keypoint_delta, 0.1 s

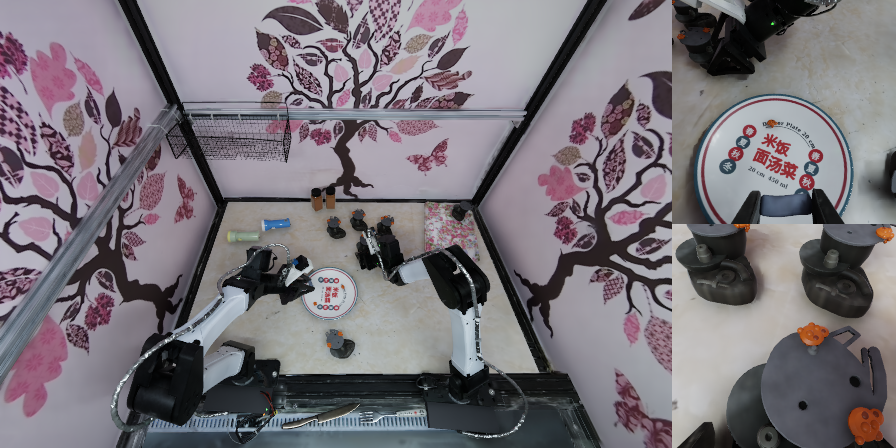R 126 884 587, -40 57 72, 87 0 49, 80. L -78 768 384, 81 53 25, 33 -6 -94, 29. Camera 903, 1 78 63, 100 -1 0

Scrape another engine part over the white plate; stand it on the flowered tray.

R500501501497500500506502502 L500500500490502528510498472
